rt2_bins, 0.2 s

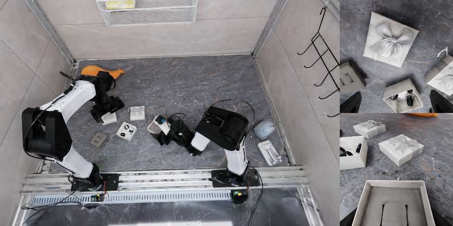R 247 31 12, 53 73 -43, 81 -59 0, 83. L 290 248 85, -1 1 -100, 60 -80 -2, 94. Camera -122 -36 829, 49 1 -87, -3 -100 -2

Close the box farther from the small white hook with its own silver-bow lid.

0 113 107 141 128 129 128 26 138 142 121 128 129 95 0
